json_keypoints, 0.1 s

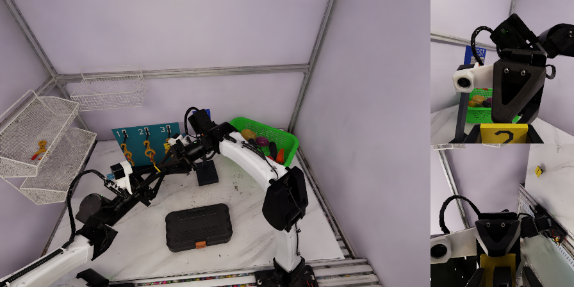R 276 69 310, -31 90 -32, 0 -34 -94, 33. L 262 89 309, 61 -75 24, -79 -58 19, 35. Camera -126 -65 822, 69 -5 -72, -8 -100 -1
{"right": {"points": [313.4, -38.4, 348.1, 276.4, 78.0, 334.4, 276.2, 60.2, 284.9]}, "left": {"points": [188.5, 179.0, 280.2, 240.5, 73.0, 314.7, 283.7, 104.8, 304.1]}}

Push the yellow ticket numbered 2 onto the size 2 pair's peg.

{"right": {"points": [316.6, -50.0, 351.6, 279.0, 66.3, 338.6, 278.6, 48.4, 288.5]}, "left": {"points": [188.5, 179.0, 280.2, 254.2, 83.1, 311.4, 270.0, 94.7, 307.6]}}
